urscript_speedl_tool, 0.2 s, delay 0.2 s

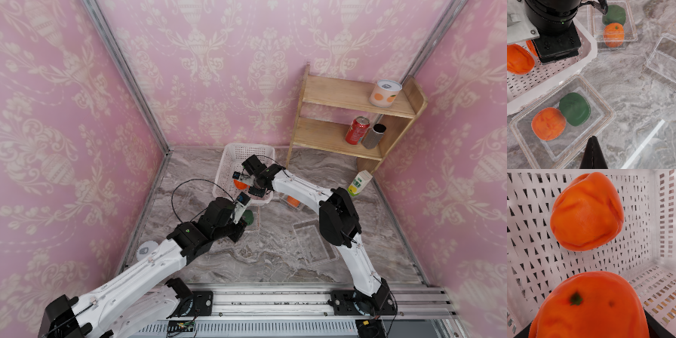R 16 713 494, -12 86 50, 28 -45 84, 69. L -41 633 285, 47 70 54, 76 -1 -65, 0. Camera 798, 0 77 63, 100 0 0

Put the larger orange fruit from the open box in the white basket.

speedl(in_tool([-0.002, -0.016, 0.034, 0.01, -0.01, -0.04]), a=5) # right
rq_move(90) # right
speedl(in_tool([0.000, 0.000, 0.000, 0.00, 0.00, 0.00]), a=5) # left
rq_move(255) # left
